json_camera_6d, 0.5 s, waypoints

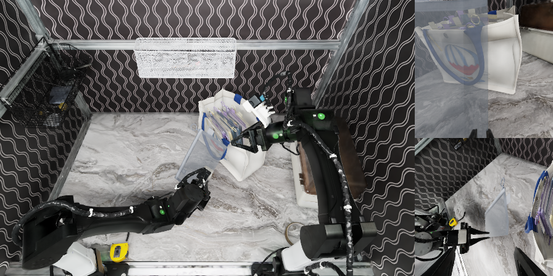R 97 1 684, -82 14 55, 49 -32 81, 70. L -10 157 818, 42 -35 84, 83 53 -20, 11. Camera 885, 0 -63 -78
{"right": {"position": [0.097, 0.001, 0.684], "rotation": [-0.287, -0.938, -0.194, 0.491, -0.318, 0.811], "gripper": 0.070}, "left": {"position": [-0.010, 0.157, 0.818], "rotation": [0.371, -0.775, -0.511, 0.827, 0.526, -0.198], "gripper": 0.011}}

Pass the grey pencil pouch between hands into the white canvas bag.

{"right": {"position": [0.098, 0.001, 0.683], "rotation": [-0.286, -0.937, -0.198, 0.490, -0.321, 0.810], "gripper": 0.070}, "left": {"position": [0.008, 0.142, 0.778], "rotation": [0.312, -0.689, -0.654, 0.787, 0.573, -0.228], "gripper": 0.000}}
